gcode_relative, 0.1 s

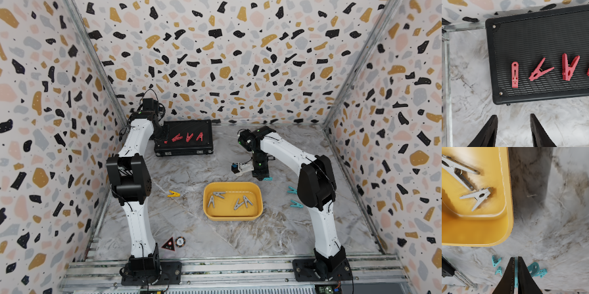R 337 -114 97, -10 -17 -98, 99 -7 -9, 3. L 529 330 155, 47 1 -88, -4 -100 -4, 41. Camera -134 80 879, 64 -3 -77, -2 -100 2

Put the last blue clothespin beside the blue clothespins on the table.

T1 G91 G1 X6.5 Y-13.3 Z-3.5 A0.0 B-0.2 C-2.0 S0.0
T2 G91 G1 X0.0 Y0.0 Z0.0 A0.0 B0.0 C0.0 S42.2
